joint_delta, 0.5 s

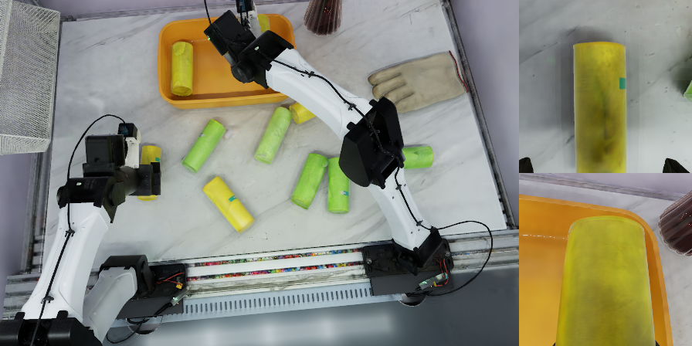R joints 41 135 127 -52 37 27, 490 -11 153, 69 -19 -70, -3 -97 23, 43. L joints -3 59 35 -41 2 3, 235 285 84, 42 -5 -91, -11 -99 1, 78. Camera -45 31 909, 30 -2 -95, -9 -100 -1

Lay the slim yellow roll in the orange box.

R495624531580495493457 L492592434667489483501
